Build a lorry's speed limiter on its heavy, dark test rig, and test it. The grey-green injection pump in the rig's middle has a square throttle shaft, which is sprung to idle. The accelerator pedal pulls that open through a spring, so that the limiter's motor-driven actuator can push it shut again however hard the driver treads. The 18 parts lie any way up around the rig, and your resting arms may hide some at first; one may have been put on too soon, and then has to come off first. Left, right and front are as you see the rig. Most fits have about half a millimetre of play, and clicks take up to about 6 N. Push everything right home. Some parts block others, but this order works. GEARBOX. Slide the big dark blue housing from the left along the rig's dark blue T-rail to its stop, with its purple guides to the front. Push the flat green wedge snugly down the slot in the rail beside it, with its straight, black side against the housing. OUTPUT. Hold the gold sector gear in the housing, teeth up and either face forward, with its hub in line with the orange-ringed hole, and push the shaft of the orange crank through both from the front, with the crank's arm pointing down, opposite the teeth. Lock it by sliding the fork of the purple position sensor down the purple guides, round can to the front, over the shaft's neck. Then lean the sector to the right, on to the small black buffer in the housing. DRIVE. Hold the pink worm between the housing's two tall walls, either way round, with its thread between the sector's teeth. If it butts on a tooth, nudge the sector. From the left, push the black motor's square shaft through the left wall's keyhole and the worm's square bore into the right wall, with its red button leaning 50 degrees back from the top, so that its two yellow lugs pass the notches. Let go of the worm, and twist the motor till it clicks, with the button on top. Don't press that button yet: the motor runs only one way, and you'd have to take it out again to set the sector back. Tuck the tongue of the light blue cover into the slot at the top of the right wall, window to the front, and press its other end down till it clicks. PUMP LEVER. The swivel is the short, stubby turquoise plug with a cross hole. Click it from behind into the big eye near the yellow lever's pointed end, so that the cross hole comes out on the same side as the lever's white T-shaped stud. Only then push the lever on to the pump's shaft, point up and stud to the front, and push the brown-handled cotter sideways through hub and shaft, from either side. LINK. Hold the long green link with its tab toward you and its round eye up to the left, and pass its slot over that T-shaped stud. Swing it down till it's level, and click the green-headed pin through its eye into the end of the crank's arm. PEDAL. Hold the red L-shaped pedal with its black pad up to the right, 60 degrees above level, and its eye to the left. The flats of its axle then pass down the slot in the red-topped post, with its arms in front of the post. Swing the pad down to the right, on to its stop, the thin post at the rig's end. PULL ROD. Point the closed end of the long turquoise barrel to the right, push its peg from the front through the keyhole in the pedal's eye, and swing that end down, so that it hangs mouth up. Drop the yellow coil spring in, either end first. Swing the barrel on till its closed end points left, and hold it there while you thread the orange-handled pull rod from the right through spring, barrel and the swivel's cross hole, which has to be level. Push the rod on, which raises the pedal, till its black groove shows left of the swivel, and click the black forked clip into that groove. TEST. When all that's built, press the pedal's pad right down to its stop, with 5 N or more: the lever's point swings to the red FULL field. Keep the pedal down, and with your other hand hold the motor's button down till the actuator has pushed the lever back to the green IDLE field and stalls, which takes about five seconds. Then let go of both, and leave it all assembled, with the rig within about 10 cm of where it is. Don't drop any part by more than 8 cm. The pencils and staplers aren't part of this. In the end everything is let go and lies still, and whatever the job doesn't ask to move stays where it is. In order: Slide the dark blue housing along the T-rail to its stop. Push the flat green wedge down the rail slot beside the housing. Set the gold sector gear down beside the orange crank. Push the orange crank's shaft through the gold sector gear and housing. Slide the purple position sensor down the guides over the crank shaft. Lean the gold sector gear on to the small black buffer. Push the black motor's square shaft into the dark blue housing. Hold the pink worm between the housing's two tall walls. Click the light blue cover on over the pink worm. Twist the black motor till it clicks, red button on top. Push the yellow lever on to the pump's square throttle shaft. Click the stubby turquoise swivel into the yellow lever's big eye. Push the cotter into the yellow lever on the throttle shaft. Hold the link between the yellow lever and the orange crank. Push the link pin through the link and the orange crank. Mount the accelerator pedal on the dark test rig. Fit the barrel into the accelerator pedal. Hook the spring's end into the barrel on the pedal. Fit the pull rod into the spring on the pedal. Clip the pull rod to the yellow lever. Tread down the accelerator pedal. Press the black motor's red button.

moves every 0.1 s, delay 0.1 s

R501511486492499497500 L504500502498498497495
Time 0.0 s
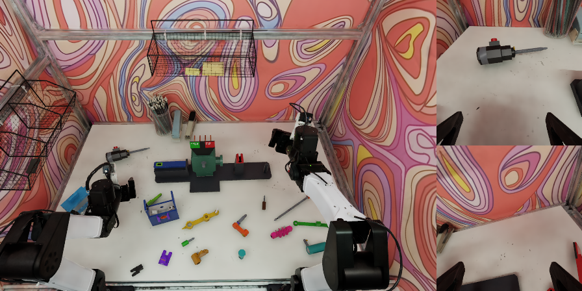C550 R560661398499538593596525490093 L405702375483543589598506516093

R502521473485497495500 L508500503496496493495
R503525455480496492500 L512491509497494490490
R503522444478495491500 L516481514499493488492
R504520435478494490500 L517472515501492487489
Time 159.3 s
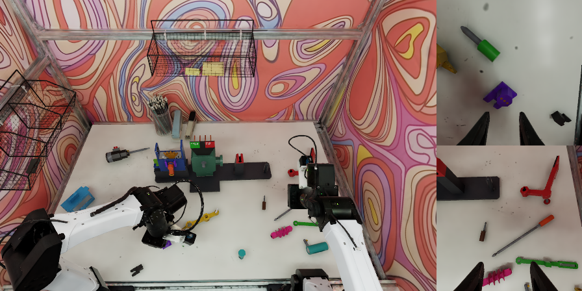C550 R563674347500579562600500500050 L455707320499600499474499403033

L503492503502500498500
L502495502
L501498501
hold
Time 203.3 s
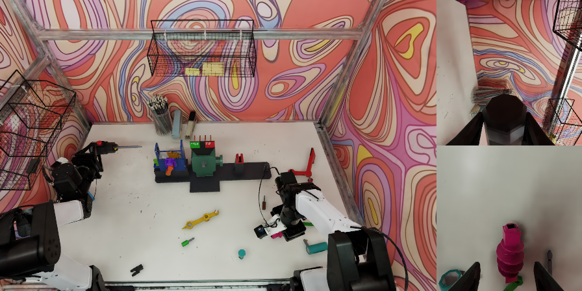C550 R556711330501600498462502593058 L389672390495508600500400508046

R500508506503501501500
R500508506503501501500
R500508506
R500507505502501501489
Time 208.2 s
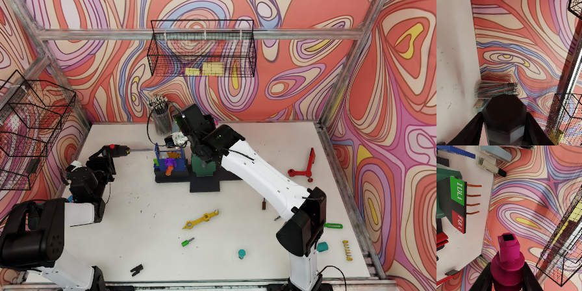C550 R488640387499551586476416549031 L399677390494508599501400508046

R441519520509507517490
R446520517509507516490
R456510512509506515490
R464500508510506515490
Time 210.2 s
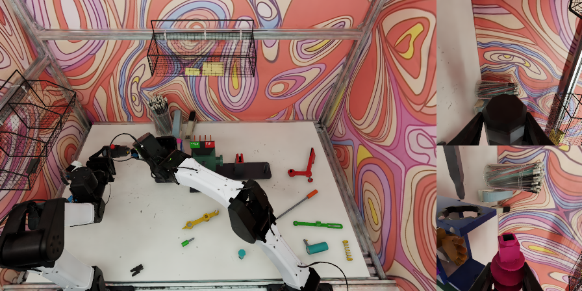C550 R457668395497543590496410543031 L399678390494509599501400509046

R496495498501500503490
R498494500
R501494502
R501494503
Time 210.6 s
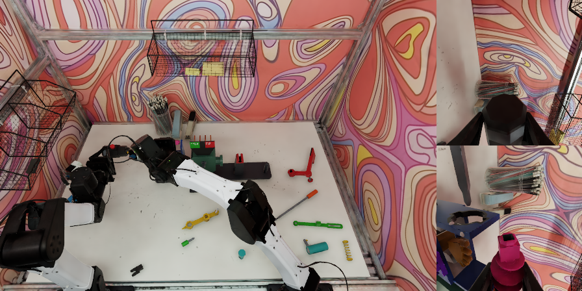C550 R455668394496543590498410543031 L399678390494509599501400509046

R501495503
R501495502
R501495502
R501495502
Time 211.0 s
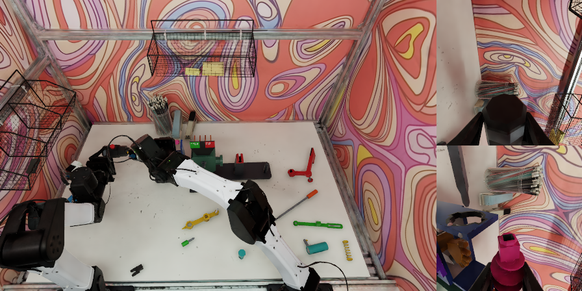C550 R455668394496543590498410543031 L399678390494509599501400509046

R501496502
R500496501
R500496500
R500497500
R500498500
hold
R500498500
hold
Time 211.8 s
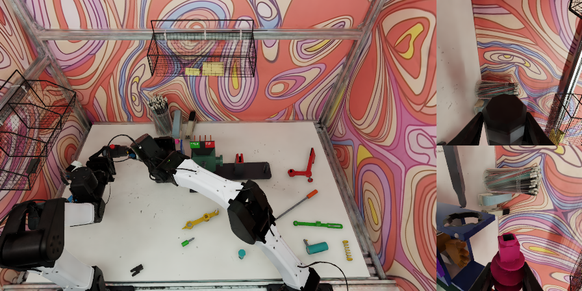C550 R455667394495543590499409543031 L399678390494509599501400509046

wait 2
R502502501499501499490
R504504501
R505507501497502498490
R505514500495501497490
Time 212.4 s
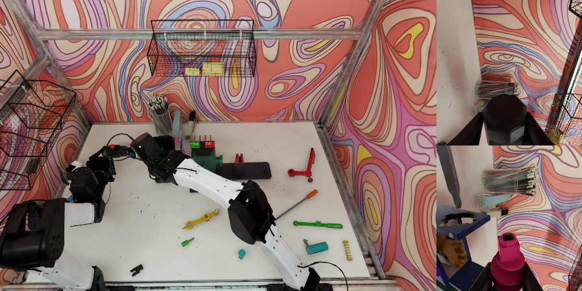C550 R455666394495542591499409542031 L399678390494509599501400509046

R505517500494502497490
R504522501493502497490
R504527501492501497490
R504532501490501496490
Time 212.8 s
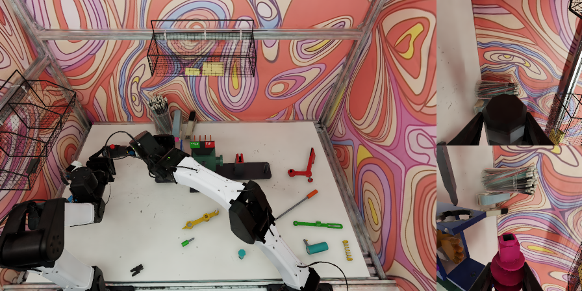C550 R455664394495543590499410543031 L399678390494509599501400509046

R504533500490501496490
R503532500490501497490
R503532499490501497490
R503529499491501497490
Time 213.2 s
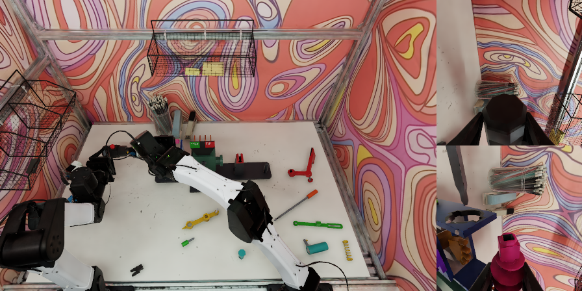C550 R455668394496548587498412548031 L399678390494509599501400509046

R503529499490501497490
R503530499490501497490
R502529500490501497490
R502530500491501497490
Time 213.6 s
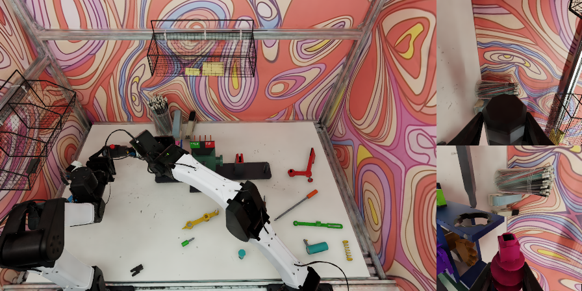C550 R455670394495553585499415553031 L399678390494509599501400509046

R502529500492501497490
R503529499493501497490
R503527500494502497490
R503526501494502497490
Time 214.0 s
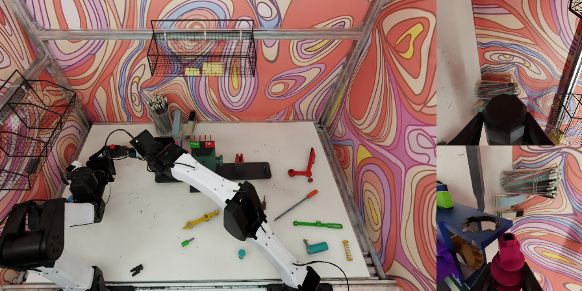C550 R454672394495555583498417555031 L399678390494509599501400509046

R504526501494501497490
R505527500494501497490
R507528499494501496490
R508528499494501496490
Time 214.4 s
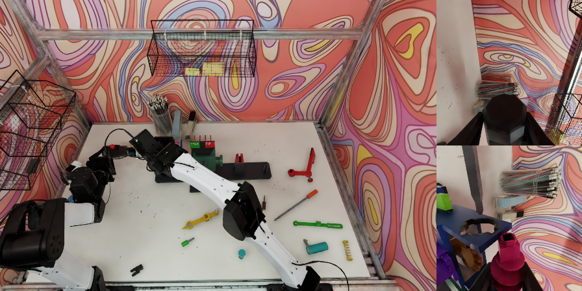C550 R454672395495556583500417556031 L399678390494509599501400509046

R508528498494501495490
R500500500500500500490
hold
hold
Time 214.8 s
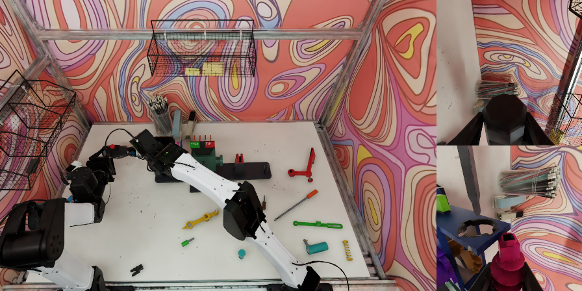C550 R454672395495555583501416555031 L399678390494509599501400509046

hold
R500502500
R500503500
R500503500
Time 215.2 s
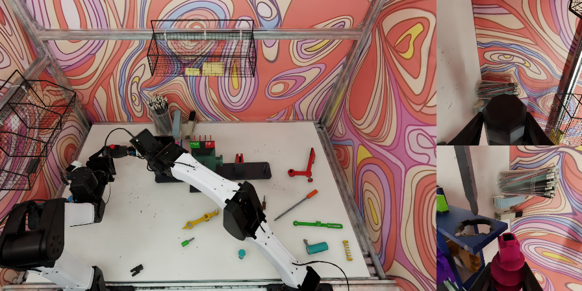C550 R454671395494554584501416555031 L399678390494509599501400509046

R501506499
R501507499
R501507499
R500505499500500498490
R500503498502500498490
R502502498503500497490
R506499498504501496490
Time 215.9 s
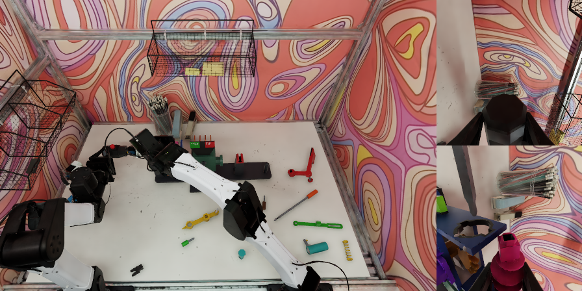C550 R454671396494554584502416554031 L399678390494509599501400509046

R508500496502501495490
R509501494501501494490
R507498494501500495490
R507498494500500496490
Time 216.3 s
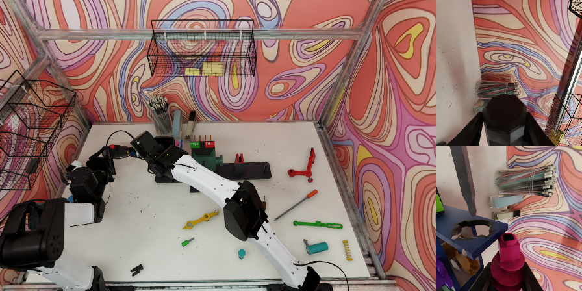C550 R454672396496552586501414552031 L399678390494509599501400509046

R506497495500500496490
R504492496
R503490496
R503489496
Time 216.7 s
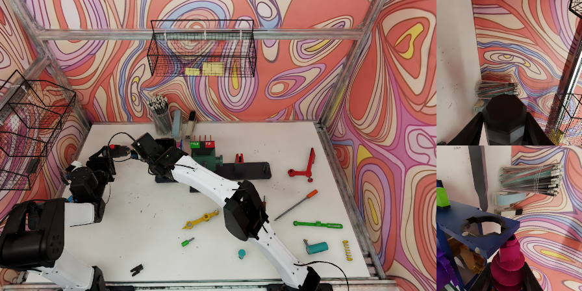C550 R455674395497553585498415553031 L399678390494509599501400509046

R503489497
R502490497
R501490497
R501494498
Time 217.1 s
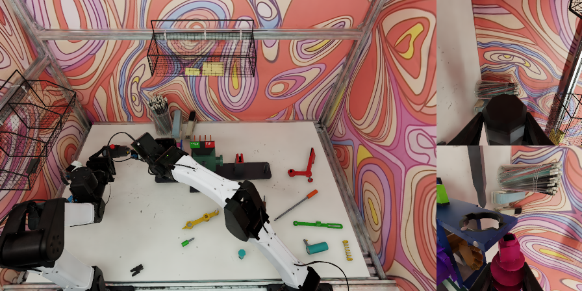C550 R456673395498552585497415552031 L399678390494509599501400509046

R501498499
hold
R501503501
R501502501
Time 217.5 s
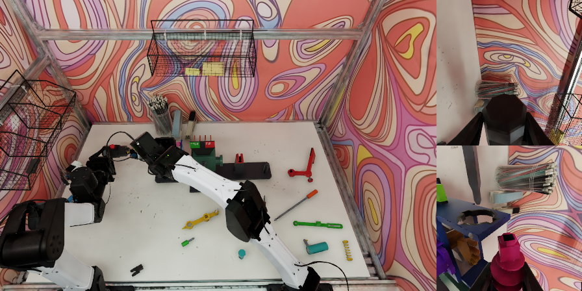C550 R456671394497552586497414552031 L399678390494509599501400509046

R501502501
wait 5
R500501502
R499502502
R500504502
R501507502499500501490
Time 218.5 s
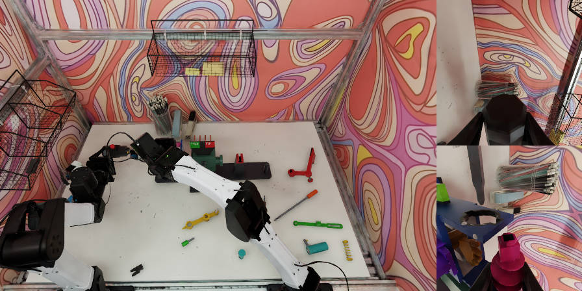C550 R456672394498552585497415552031 L399678390494509599501400509046

R501506502
R500505501498500501490
R500505500497500501490
R500506500496500501490
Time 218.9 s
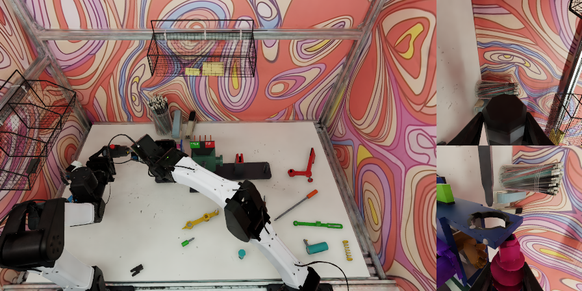C550 R456674394498552585496415552031 L399678390494509599501400509046

R500508500495500500490
R500510500494500500490
R499513501494501500490
R498519502494501500490
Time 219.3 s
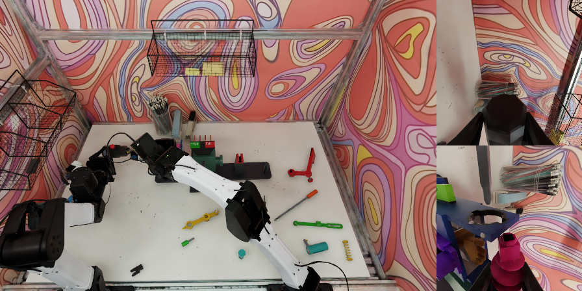C550 R456672393497554584497416554031 L399678390494509599501400509046

R497525503493501499490
R497530503493500498490
R497531503493500498490
R497530503493500499490
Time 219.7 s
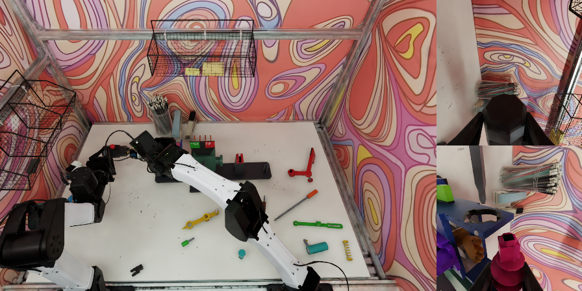C550 R456671393497555583498416555031 L399678390494509599501400509046

R497527504494500500490
R497526505494500500490
R498525504495500500490
R499525504495500499490
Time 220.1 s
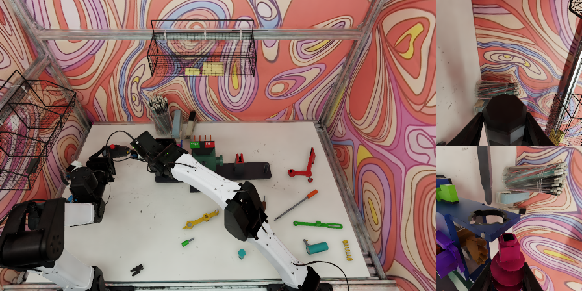C550 R456673393497557582498418557031 L399678390494509599500400509046

R499525504495500499490
R499525504495500499490
R499525503496500499490
R499524503496500499490
